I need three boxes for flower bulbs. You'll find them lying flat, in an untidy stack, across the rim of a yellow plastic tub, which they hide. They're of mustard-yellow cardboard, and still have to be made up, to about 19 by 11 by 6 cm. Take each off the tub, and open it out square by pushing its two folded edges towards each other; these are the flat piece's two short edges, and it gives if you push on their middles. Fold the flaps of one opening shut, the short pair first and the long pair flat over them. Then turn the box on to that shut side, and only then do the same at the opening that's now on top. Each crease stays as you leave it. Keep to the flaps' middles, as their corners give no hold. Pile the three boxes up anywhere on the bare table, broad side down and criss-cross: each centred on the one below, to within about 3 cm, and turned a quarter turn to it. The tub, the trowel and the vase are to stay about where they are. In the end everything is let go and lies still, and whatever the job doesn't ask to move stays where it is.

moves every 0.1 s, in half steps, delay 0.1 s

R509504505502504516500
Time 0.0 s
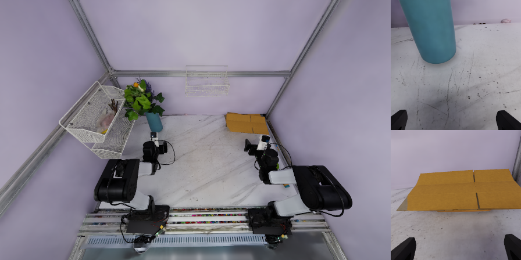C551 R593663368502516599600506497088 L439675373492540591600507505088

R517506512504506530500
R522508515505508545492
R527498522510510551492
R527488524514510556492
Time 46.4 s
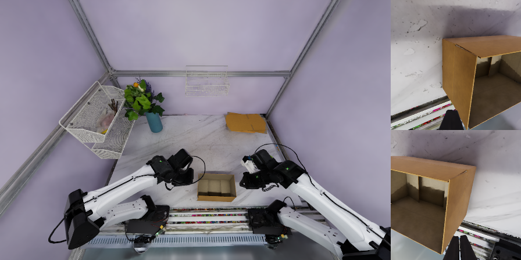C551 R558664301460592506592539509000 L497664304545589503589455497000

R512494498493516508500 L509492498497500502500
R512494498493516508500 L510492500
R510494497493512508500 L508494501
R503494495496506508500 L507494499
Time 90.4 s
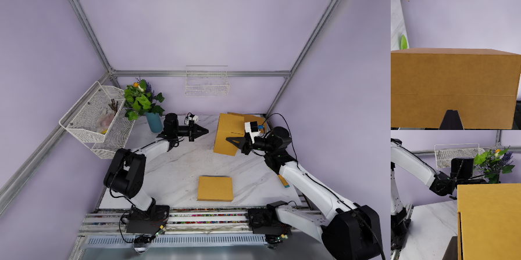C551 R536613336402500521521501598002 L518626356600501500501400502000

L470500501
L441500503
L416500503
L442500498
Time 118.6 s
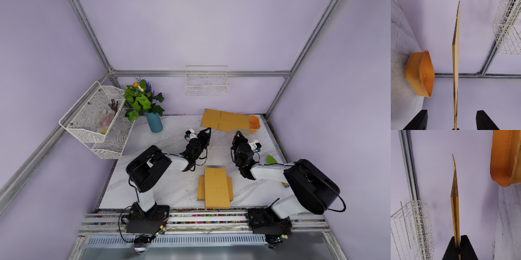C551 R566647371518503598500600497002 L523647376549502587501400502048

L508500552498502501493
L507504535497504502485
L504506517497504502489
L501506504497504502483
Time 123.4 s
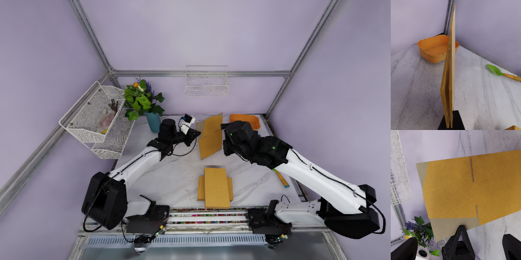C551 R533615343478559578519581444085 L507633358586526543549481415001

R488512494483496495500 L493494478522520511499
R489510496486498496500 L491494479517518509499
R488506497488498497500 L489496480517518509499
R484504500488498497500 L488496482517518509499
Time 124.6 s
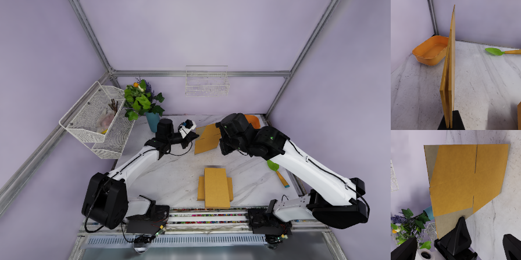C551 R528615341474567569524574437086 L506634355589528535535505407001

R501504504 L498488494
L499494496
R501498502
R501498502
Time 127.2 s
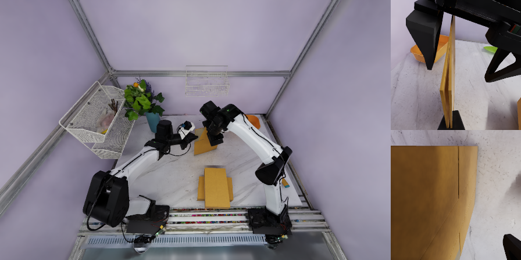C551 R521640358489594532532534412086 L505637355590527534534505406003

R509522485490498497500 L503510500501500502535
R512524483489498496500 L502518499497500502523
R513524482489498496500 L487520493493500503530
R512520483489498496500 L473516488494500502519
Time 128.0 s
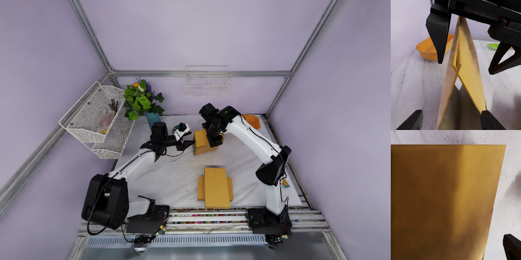C551 R521644358490595530532532411086 L497639355589526537536508407058

R510508490 L506570449526510494494
R510508490 L513564462535508493494
R508500491 L513522482534506491500
R508498491 L513510487537504491500
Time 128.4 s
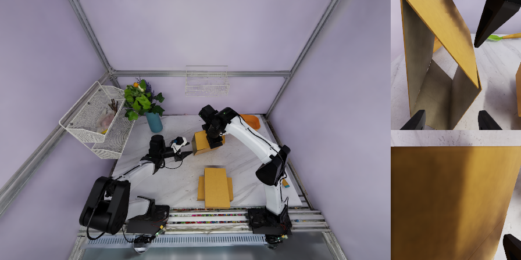C551 R521647357491595528533530410086 L495656346591522536533513407052

R510498490 L511500491538504490500
R510500490 L512514486532504492500
R510496490 L508508491523502494500
R509496493 L508496494523502494493
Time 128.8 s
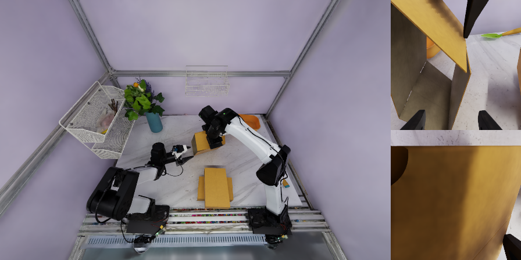C551 R521647357491596528533530410086 L497660344592516536532523408052

R509496493 L506494495523502494493
R509496493 L505506493519502495500
R508496494 L507508492515502496500
R505496496 L506502495515502496500
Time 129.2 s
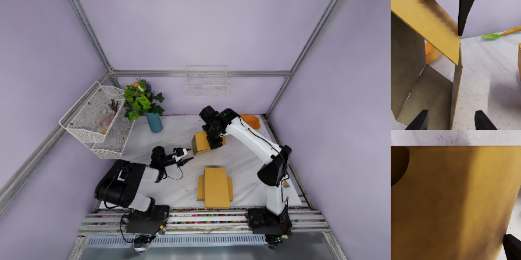C551 R522648357490596528533530410086 L497662343592511537532530410046

R503496498 L508500494515502496500
R502498496 L505504493513500497500
L505506493510500497500
L503500498509500498500
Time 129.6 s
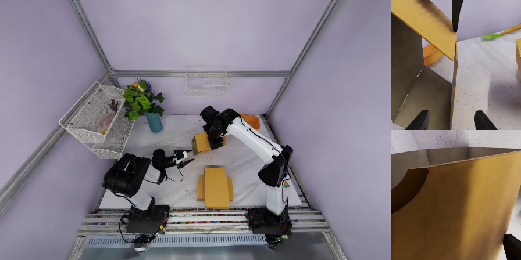C551 R522647356490596528533529410086 L498664341593508536532535412046

L503496500506498498500
L501494502
hold
L502502503
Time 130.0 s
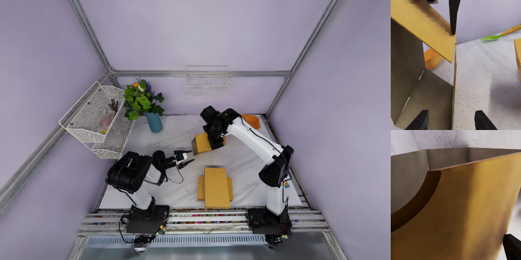C551 R523647356490596527533529410086 L498663341593505536532539413046

L502504503
L501506504
L498506504
L498504504
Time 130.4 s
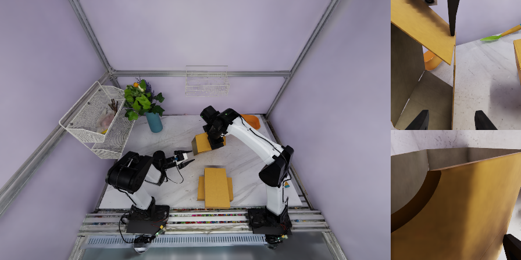C551 R523647356490596527533529410086 L498663341593505536531539413046

L500504503
hold
hold
hold
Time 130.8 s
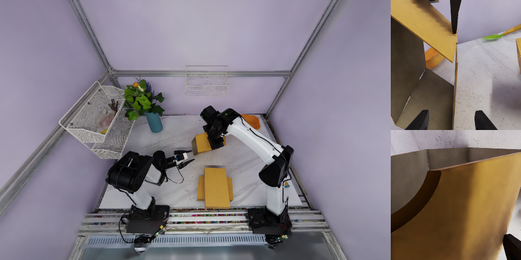C551 R523647356490596527533529410086 L498663341593505537533538413046

hold
hold
hold
L523498507504504499500
L545498515508508501500
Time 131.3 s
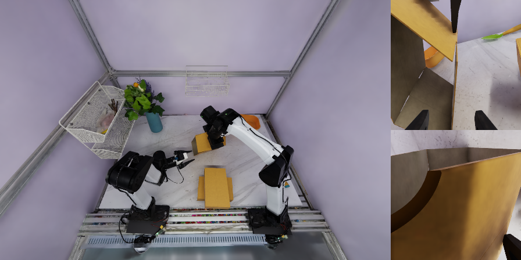C551 R523647356490596527533529410086 L498664341593506537532537413046

L567496526510508497494
L572486535513502494494
L573486537512500493491
L571480538511498491494
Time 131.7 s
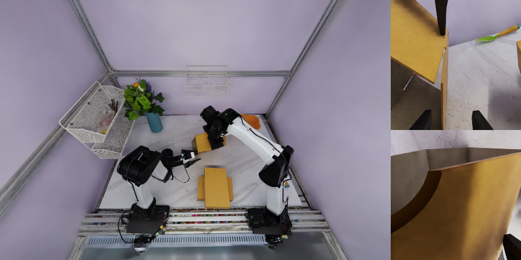C551 R523647356490596527533529410086 L509666343595506531526537411039

L560478537511496491488
L549480532508494491491
L526484523508494494489
L512486518506494495494
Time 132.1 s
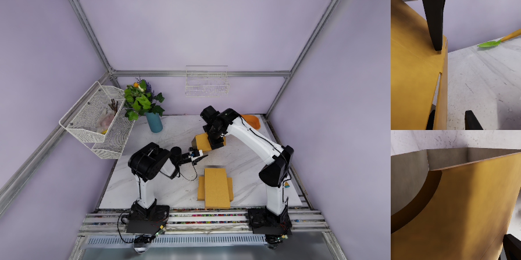C551 R523647356490596527533529410086 L520665347595503530526539412025

L501484514506496495477
L500484510506498495479
L502488506506500495493
L503494500
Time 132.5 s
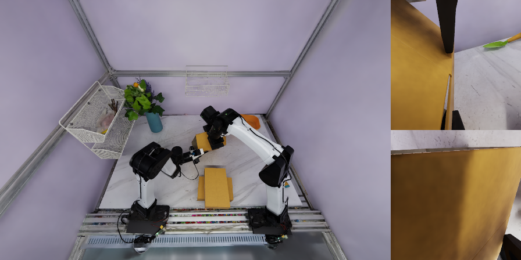C551 R523647356490596528533529410086 L520664349594501533530540413001

L503494500
L503494500
R504474489507490505500 L503494500
R508446478514480512500 L503494500
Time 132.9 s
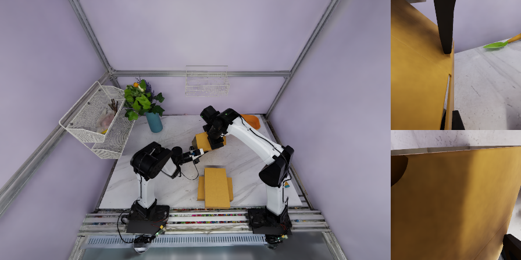C551 R523647356490596528533530410086 L520664349594501533530540413001

R507444479514480512500 L502494499
R503422475519474518500 L498496501
R500418474521470519500 L498498501
R498446478513474513500
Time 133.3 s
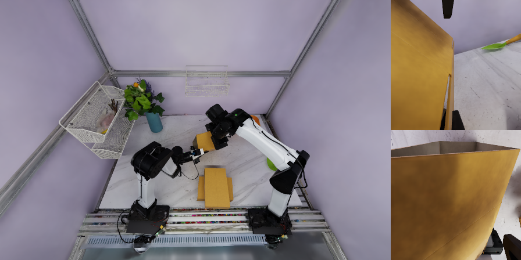C551 R525637351480592534540540417086 L521664349595500531529540413001

R498436478515472516495
R500432477518468516495
R501446482516474513500
R504440486518472516491 L498490501
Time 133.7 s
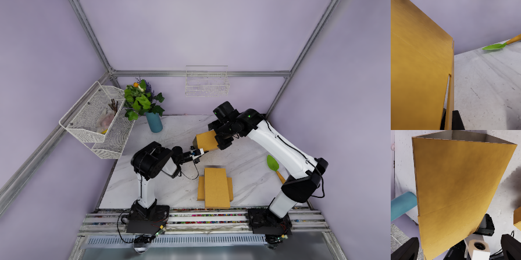C551 R526628347469587538547549426082 L521664349595500531529540413001

R505442493519470518491 L498480501
R509440495519466518488 L497470500
R508432494523464520492 L497460500
R505426491525462521488 L497460500
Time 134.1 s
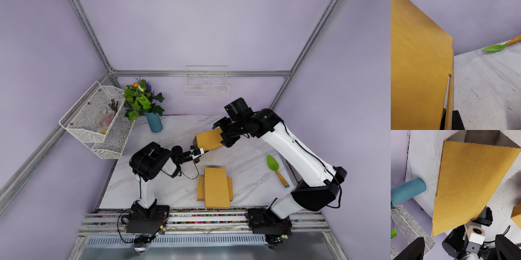C551 R529621346459582540550557435068 L521662349595499531529541413001

R504428489526460523492 L500466500
R504428489526460523488 L500470503
R504428489527458522492 L500470503
R480420491527458522483 L485434491487504500499
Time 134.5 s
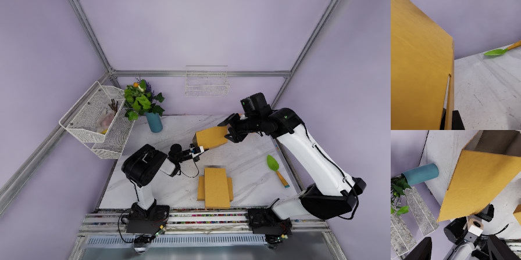C551 R532611345446573542553568450053 L520656348595499531529541413001

R458412490527458522487 L471404480475510497499
R441402491529456523480 L461376467467514493499
R437406494529458523487 L454378465457518494499
R437418494523458520480 L456400461446522497499
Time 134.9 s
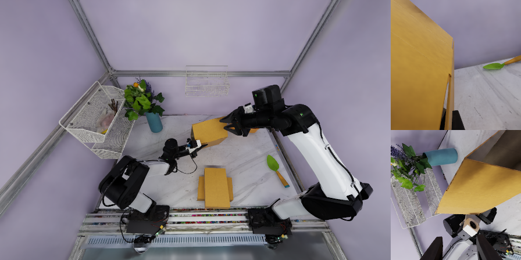C551 R529597343432561541552579468029 L516638345596495528528536411001

R435422493523460520487 L456414458439524500499
R434418488523458520481 L457416455438526499499
R436420484523458520487 L457408453438526499499
R452446487516468513500 L470442463452520500499
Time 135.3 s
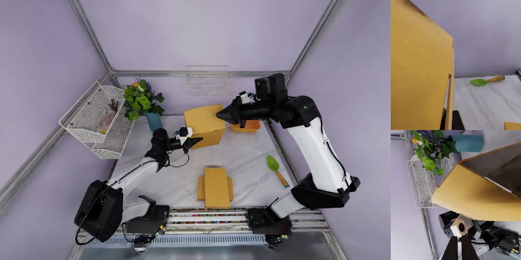C551 R522584344421549536548587487002 L509619341598495521521517404001

R468478489508478507500 L483478473464514503499
R481500489501484502500 L495510481473510504499
R485502494500488503500 L495516491480506503499
R485500497501490502500 L495506494488502502499
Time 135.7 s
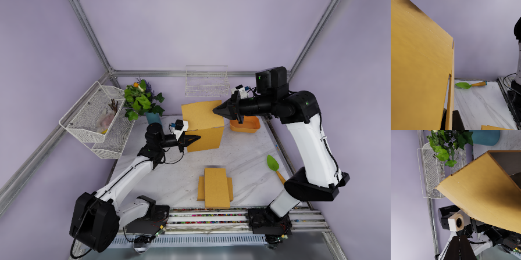C551 R518579343416545531545589494000 L507613337599498515515502401001

R484500500502492503500 L495504497494502502499
R488498502502494503500 L495502497
R490498500 L498498497
R493496501 L499494496
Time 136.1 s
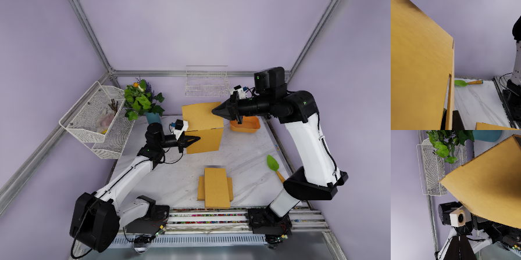C551 R517580342415544529545589495000 L506614337599499514514497401001

R495498504 L499492496
R498500504 L500490497
L500492500
L500496500
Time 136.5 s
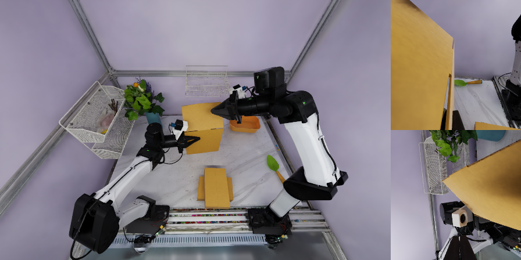C551 R517579342414543528544590497000 L506614336599500514514497401001

L501496502
L501496502
L501496502
hold
hold
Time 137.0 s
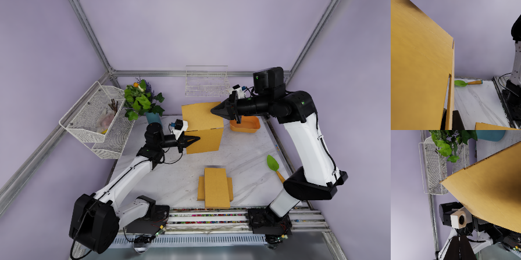C551 R516579342414543528544590497000 L506613336599499514514498401001

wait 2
R479508519
R459516538
R451518547
R463536553
R483546549
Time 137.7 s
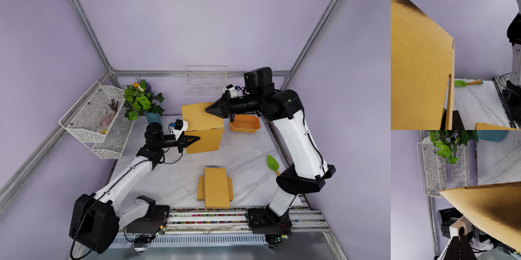C551 R511583348414544526545589497000 L506613336599499514514499401001

R495546545
R500530538507502505500
R504506527511502507500
R506494521515500509500
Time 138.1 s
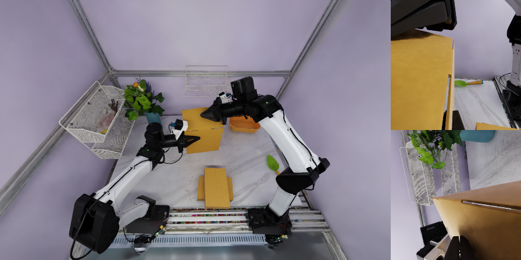C551 R508597355416548524548587492000 L506613337599499514514499401001

R509486511513500507500
R511484507512500508500
R537478488512498511500
R564474472508498514500
